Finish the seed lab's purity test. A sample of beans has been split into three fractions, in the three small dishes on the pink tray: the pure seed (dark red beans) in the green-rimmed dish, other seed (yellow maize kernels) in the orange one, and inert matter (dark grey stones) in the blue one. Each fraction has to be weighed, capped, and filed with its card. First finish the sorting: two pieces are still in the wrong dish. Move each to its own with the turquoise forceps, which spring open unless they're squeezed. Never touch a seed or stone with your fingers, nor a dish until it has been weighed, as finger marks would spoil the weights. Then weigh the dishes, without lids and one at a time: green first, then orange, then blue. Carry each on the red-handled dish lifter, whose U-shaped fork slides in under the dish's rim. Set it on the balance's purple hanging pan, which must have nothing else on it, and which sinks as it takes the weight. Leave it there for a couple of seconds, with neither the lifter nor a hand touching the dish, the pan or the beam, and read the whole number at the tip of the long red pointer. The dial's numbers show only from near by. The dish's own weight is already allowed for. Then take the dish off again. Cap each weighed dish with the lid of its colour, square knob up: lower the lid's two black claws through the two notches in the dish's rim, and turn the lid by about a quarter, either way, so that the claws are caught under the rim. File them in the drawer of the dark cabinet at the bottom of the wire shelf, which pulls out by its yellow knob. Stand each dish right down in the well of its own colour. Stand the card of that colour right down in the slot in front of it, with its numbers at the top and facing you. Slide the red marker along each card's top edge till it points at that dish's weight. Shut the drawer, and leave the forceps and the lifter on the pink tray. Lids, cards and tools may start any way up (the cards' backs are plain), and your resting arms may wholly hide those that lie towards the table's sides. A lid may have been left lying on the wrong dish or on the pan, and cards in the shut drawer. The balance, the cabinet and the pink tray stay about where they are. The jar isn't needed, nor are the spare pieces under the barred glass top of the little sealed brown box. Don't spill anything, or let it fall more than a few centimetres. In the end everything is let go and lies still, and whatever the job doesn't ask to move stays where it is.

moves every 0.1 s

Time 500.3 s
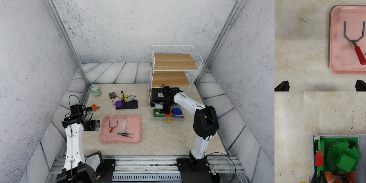C549 R542702372470595501507501600002 L421687337500594533600500500093

R502491500504499500500
R502490500503499499500
R502490500503499499500
R502490500
R502490500
R502491500
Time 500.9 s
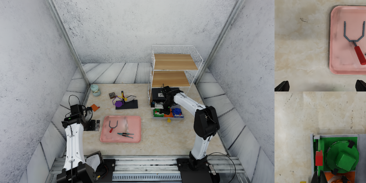C549 R543702372471596502507499600002 L421687337500594533600500500093

R501491500
R500492499
R499494498
R498496499
R497498499
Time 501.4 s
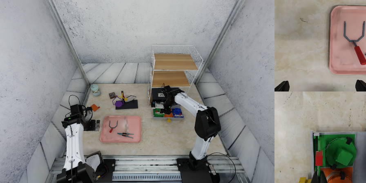C549 R544701372472596504506498600002 L421687337500594533600500500093

R497498500
R497498501
R498498501
R498499501
R498499501
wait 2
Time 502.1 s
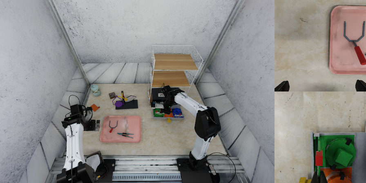C549 R543700372472596504506497600002 L421687337500594533600500500093

hold
hold
hold
hold
R500501499
R500500498
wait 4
R501499499
R501498498
R501498498
R501499498
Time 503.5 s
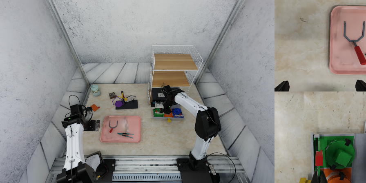C549 R543699372471596505506497600002 L421687337500594533600500500093

R501500498
R501501498
R501501498
R501501498
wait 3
R501504499499500500500
R501507499498500499500
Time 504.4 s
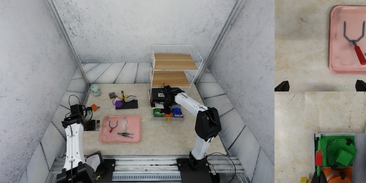C549 R543699371471596504506498600002 L421687337500594533600500500093

R501509500497500499500
R500511501497500499500
R500511501497500499500
R500514501496500499500
R500517500495500498500
R500517501495500498500
R500514501496500499500
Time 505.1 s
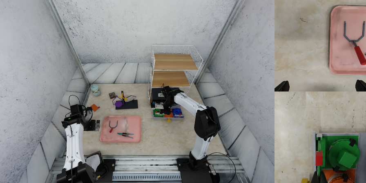C549 R543701371472596502506500600002 L421687337500594533600500500093

R500511501497500499500
R500509501
R500509501
R500509501
R500508501
R500506501
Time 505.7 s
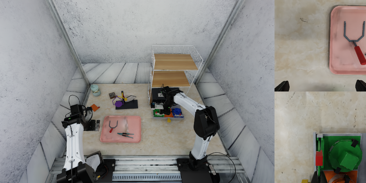C549 R543702371472596501506501600002 L421687337500594533600500500093

R500506501
R500506501
R500506501
R500505501
R500505501
R500505501
R500505501
R500505501
R500505501
R500502501501500500500
R500498502502500501500
R500494502503500501500
R500490503505500502500
R500491502505500502500
R500491503505500502500
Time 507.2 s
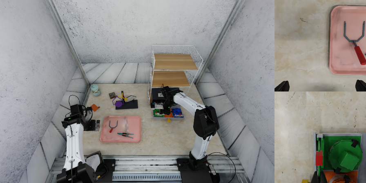C549 R543702371472596500506501600002 L421687337500594533600500500093

R499491502505500502500
R499491502504500502500
R499491502504500502500
R500491502504500502500
R499491502504500502500
R499492502504500501500
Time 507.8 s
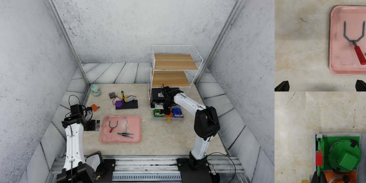C549 R543702371471596502505499600002 L421687337500594533600500500093

R500492502
R500495501
R501498500
hold
hold
hold
R501499500
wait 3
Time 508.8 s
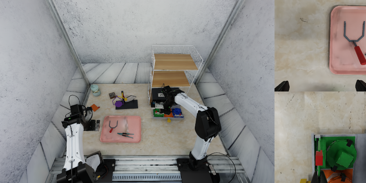C549 R543700371471595504506497600002 L421687337500594533600500500093

hold
hold
hold
R500498502
R500499502
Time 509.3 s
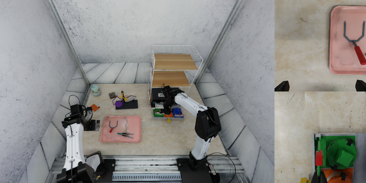C549 R543700371471596504506497600002 L421687337500594533600500500093

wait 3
R500504499498500500500
R500507499
R500509499497500499500
R500512499496500499500
R500515499495500499500
R500516499495500499500
R500514499496500499500
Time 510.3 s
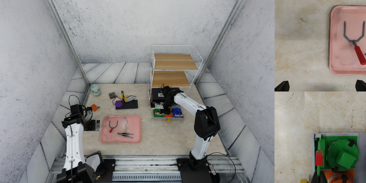C549 R543702371472596502506499600002 L421687337500594533600500500093

R500510499497500499500
R500508499
R500508499
R500508499
R500508499
R500507499
R500506499
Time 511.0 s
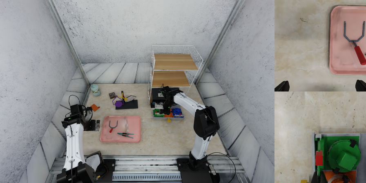C549 R543702371472596501506500600002 L421687337500594533600500500093

R500506499
R500506499
R500506499
R500505499
R500505499
R500505499
R500505499
R500505499
R500505500
R499501500500500500500
R497498500501500501500
R495494501502500501500
R494490501504501502500
R495490501504501502500
R495491501503500502500
R495491501503500502500
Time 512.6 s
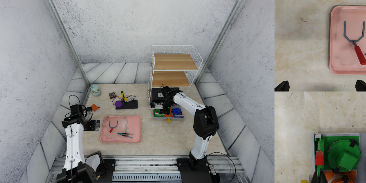C549 R543702371473596501507501600002 L421687337500594533600500500093

R495491501503500502500
R495490501504500502500
R495491501504500502500
R495491501503499502500
R496491501503499502500
R496491500503499503500
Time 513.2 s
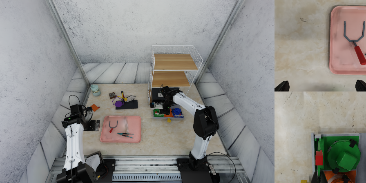C549 R543702371473596502507500600002 L421687337500594533600500500093

R496491500503499503500
R496493500502500502500
R500498499
R504503499
R504504499
R504503499
R503503499
R503503499
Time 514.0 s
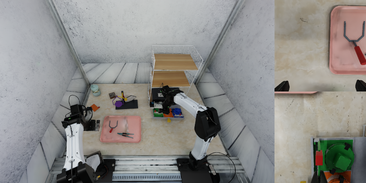C549 R541699372470595505506496600002 L421687337500594533600500500093

R502503499
R502503499
R502503500
R501502501
R501502501
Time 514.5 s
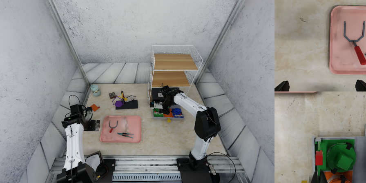C549 R541700371471595504506497600002 L421687337500594533600500500093

R501502501
hold
hold
hold
hold
R501500501
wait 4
R500503500499500500500
R500506500
R500507500498500500500
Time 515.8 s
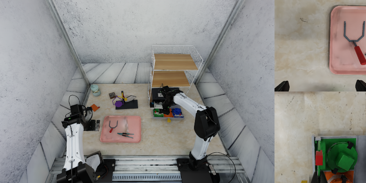C549 R541701371472596503506498600002 L421687337500594533600500500093

R500509500498499500500
R499510500497499499500
R499508499
R499505500
R499505500
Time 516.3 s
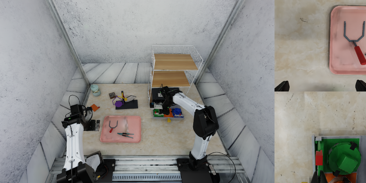C549 R542703371472596501506500600002 L421687337500594533600500500093

R499505500
R499505499
R499505499
R499505499
R499504499
R499504499
R499504499
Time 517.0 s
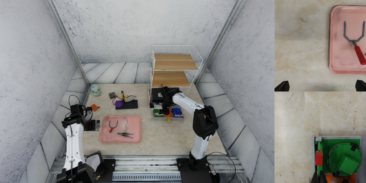C549 R542704371473596501505501600002 L421687337500594533600500500093

R499502499
R500497499
R500496499
R500496499
R500500499
R500503499
R500505499501501501500
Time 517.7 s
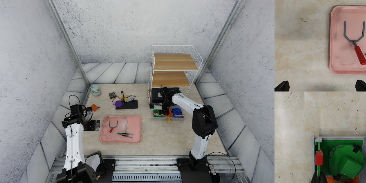C549 R542705371473596500505501600002 L421687337500594533600500500093

R500507500
R500508500501501501500
R499508500
R499506500501500501500
R499502500
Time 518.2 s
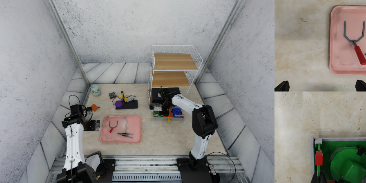C549 R542708371473596501505500600002 L421687337500594533600500500093

hold
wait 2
R499500500501501501525
R499500500501501501525
R499499501501500501515
R499495502
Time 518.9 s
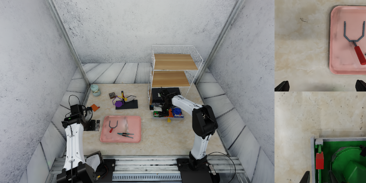C549 R542710371473596501507501600026 L421687337500594533600500500093

R499495502
R499495501
R499495501
R499495501
R493493502
R488491502
R485490502
R489495499
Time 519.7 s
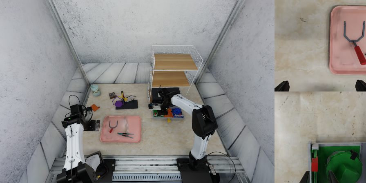C549 R538706373471595504505497600026 L421687337500594533600500500093

R492499497
R494501497496501498500
R493501498497500498500
R491502498497500498500
R492506497496500498500
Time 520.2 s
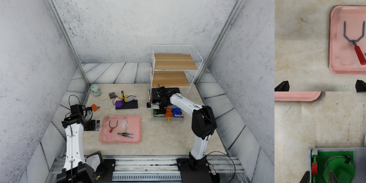C549 R535703373470595505504496600026 L421687337500594533600500500093

R494508497495501498500
R496509498495501497500
R498511497495501497500
R499511497496501497500
R500511496496501498500
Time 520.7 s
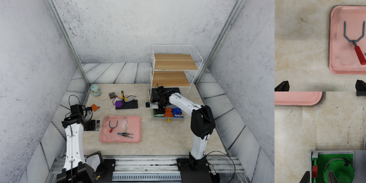C549 R533702373470595504504497600026 L421687337500594533600500500093

R501511497496501498500
R501511497496501498500
R501511497496501498500
R501507498498500498500
R500503499
hold
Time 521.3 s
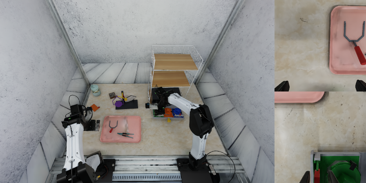C549 R533705372471596501505500600026 L421687337500594533600500500093

hold
hold
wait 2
R501500499
R501500497
R501500497500500500495
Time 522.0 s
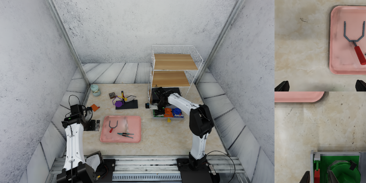C549 R533705372472596502505500600025 L421687337500594533600500500093

R501500497500500500495
R501500497500500500492
R501500497500500500492
R501500497500500500492
R501500497500500500493
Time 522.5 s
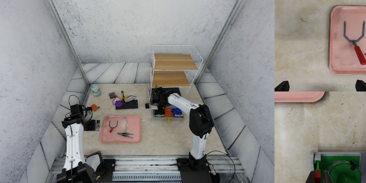C549 R534706372472596501505500600012 L421687337500594533600500500093

R500500498500500500495
R500498499501500501495
R500497500501500501495
R500497500501500501495
R500497500500500501495
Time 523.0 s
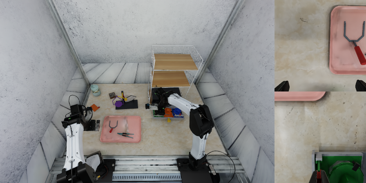C549 R534706371472596501505500600006 L421687337500594533600500500093

R500498500500500500495
R500498500500500501506
R500498500
R499498500
R504498500
R509498500
R513499499
R515500498
R516501498
R515502498
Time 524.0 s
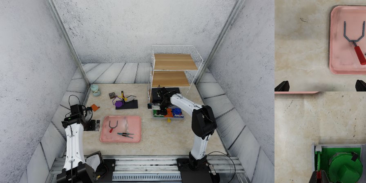C549 R538705371472596502505499600006 L421687337500594533600500500093

R511502498
R510501498
R509501498
R510501498
R512502498
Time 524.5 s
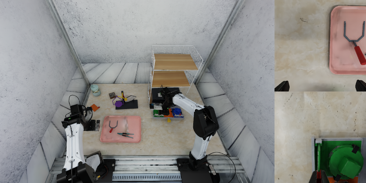C549 R542705371471596502505499600006 L421687337500594533600500500093

R512502498
R512502498
R509502498
R506501498
R503501498
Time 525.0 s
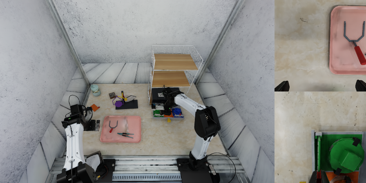C549 R544705371471596502505499600006 L421687337500594533600500500093

R502501499
R502502499
R502502499
R502502499
R502501499
R501501499
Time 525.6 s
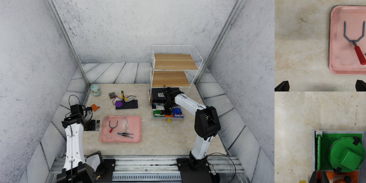C549 R545705371471596502504499600006 L421687337500594533600500500093

hold
hold
hold
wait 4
R500501499499500499521
R500501499499500499521
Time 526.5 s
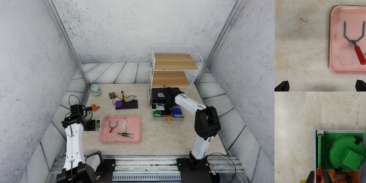C549 R545705370471596500504501600020 L421687337500594533600500500093

R499501501500500500513
R498501504
R498501505
R498501505
R498500505
R498501504
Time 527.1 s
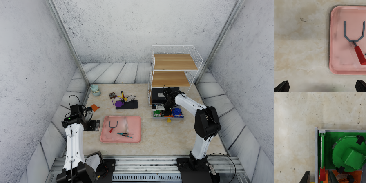C549 R545705370472596500504501600026 L421687337500594533600500500093

R499501503
R499501502
hold
hold
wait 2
R501491499 L492494518499504500500
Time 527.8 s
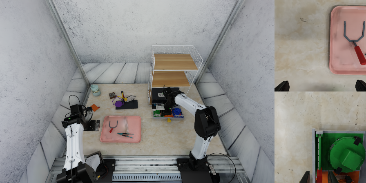C549 R545705371471596501504500600026 L421687337500594533600500500093

R501482499 L485488536498508501500
R506467496500503499500 L477497556498515501500
R511457492499506498500 L475512565498520501500
R530457479498518497500 L474525566499525502500
R548458469498529495500 L474526568501528502500
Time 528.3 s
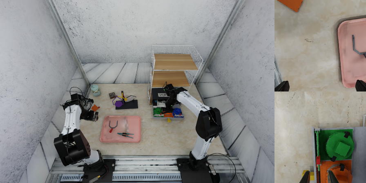C549 R548694370471596504512499599026 L413693358506597523598498481093

R562465461498542494500 L473526571503531502500
R566475457497549493500 L473527571503532501500
R565485458497555494500 L474530568503531501500
R565489460498558496500 L475532565503530500500
R565491462500560498500 L478539558502526499500
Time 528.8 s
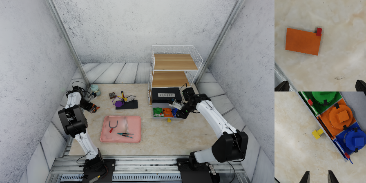C549 R572685356482597519568498573026 L401707387512597520585500448093

R565491463502560499500 L480544553501523498500
R564493463504556501500 L490532530500516498500
R563495463505552502500 L497517512499510497500
R557507465504542502500 L503502499500505497500
R549518469504533502500 L502497500501503497500
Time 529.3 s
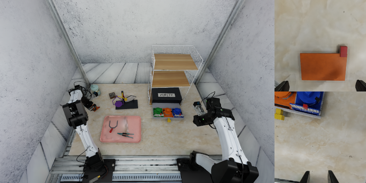C549 R598683342498595531599499512026 L397717398515597518576500435093

R528518480502518502500 L502499498500502497500
R512509493503508500500 L502500498
R502499504504500499500
R501498504504499499500
R500498502503499499500
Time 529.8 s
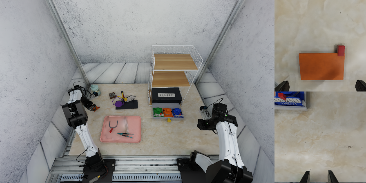C549 R603687338499595532600501499026 L397716397517597518575499434093

hold
hold
hold
L499502500
L499502500
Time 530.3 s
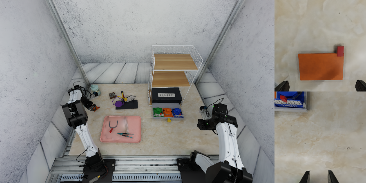C549 R603686338500594534600500500026 L397716397518597518575499434093

hold
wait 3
L500506500
L500510500500498500500
L499513501
L500513500
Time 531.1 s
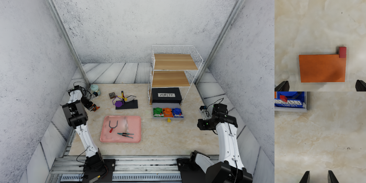C549 R603686338500594534600500500026 L397717398518597519575499434093

L500514499
L501514498
L501514498
L501514498
L500513498
